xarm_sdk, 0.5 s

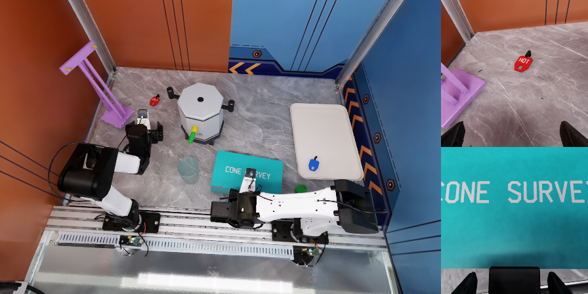R 102 -96 89, 57 -6 -82, -12 -99 -1, 64. L 379 314 82, 91 21 -36, 15 -97 -17, 92. Camera -141 -9 913, 46 1 -89, 6 -100 2
right.set_servo_cartesian([102.3, -96.1, 88.8, -179.1, -35.1, -7.5])
right.set_gripper_position(592)
left.set_servo_cartesian([379.3, 314.4, 82.3, -155.0, -66.5, -14.2])
left.set_gripper_position(850)

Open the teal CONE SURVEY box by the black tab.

right.set_servo_cartesian([102.8, -96.4, 87.1, -179.2, -35.0, -7.4])
right.set_gripper_position(503)
left.set_servo_cartesian([379.3, 314.4, 82.4, -155.0, -66.5, -14.2])
